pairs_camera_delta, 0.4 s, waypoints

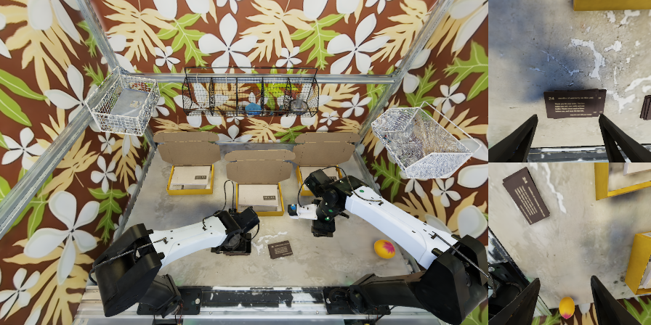R 261 224 698, 0 63 78, 20 -76 62, 68. L -43 314 727, 2 56 83, 100 0 -2, 88. Camera 802, 0 -63 -77

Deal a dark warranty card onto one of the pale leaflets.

R: rotation rx=-0.1 ry=+0.0 rz=+0.0 grip=-1 | L: position x=+3 y=+13 z=+10 rotation rx=-0.9 ry=-1.0 rz=+0.3 grip=+1
